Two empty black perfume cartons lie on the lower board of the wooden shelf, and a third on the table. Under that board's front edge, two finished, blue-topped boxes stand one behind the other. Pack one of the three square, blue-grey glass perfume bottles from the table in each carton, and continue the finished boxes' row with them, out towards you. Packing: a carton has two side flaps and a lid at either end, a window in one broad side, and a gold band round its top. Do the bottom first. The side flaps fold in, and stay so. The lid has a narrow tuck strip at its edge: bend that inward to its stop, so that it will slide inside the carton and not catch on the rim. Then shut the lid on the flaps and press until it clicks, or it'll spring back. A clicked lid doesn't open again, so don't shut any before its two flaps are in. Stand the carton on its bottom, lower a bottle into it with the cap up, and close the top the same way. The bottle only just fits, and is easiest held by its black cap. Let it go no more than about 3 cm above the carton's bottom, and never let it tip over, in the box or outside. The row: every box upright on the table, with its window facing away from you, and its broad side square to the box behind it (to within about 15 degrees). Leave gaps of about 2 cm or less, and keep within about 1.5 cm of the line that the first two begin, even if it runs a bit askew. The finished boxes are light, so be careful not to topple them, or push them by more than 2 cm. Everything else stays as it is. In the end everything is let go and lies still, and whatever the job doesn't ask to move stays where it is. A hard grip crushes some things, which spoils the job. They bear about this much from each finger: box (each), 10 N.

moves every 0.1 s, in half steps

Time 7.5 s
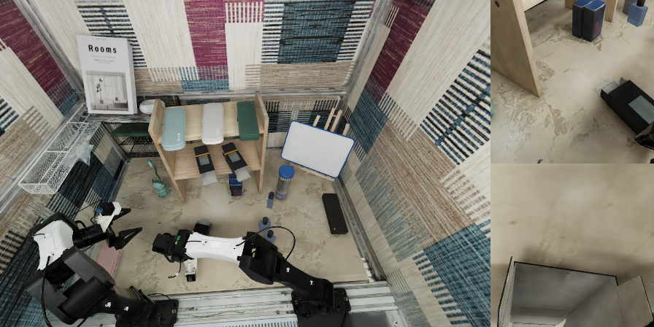C549 R447718326496591542400500491093 L401672334568542560567500425093

R507522510
R506516508
R505514507
R505514507
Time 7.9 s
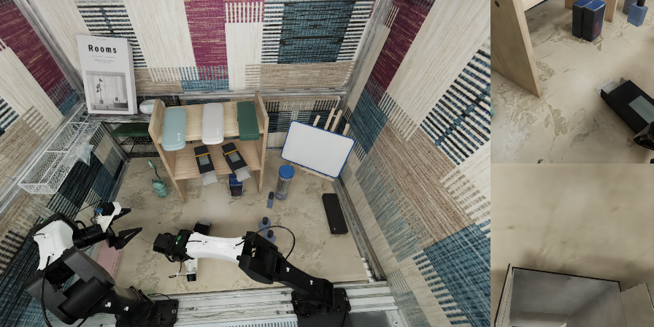C549 R447719326496591542400500491093 L401672334568542560567500425093

R506514505
R506512505
R505508504
hold
